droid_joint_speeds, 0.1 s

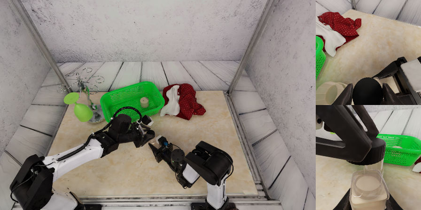R joints 43 108 18 84 1 0, 299 -37 102, 75 66 -10, 66 -75 -1, 43. L joints -39 87 56 -1 21 11, 310 -20 179, 40 -76 -52, -88 -47 1, 42. Camera -106 -59 898, 64 0 -77, -1 -100 -1

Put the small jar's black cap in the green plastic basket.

[-0.60, 0.04, 0.23, -0.20, -0.79, -0.07, 0.99, 0.28, 0.18, 0.35, -0.22, -0.05, -0.02, 1.00]
